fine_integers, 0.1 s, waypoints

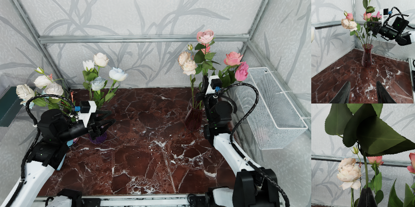R 422 -270 388, 94 9 33, 8 -100 5, 1. L 252 120 351, 48 -87 -9, -88 -48 1, 41. Camera -114 -51 882, 63 -1 -78, -2 -100 0
42218,-26984,38837,-17889,-1366,-25356,137,25209,12044,35106,16542,-9708,14967,4096

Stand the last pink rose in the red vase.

42233,-25984,33837,-18511,-2308,-25665,0,25219,12003,35130,16627,-9752,14941,4172
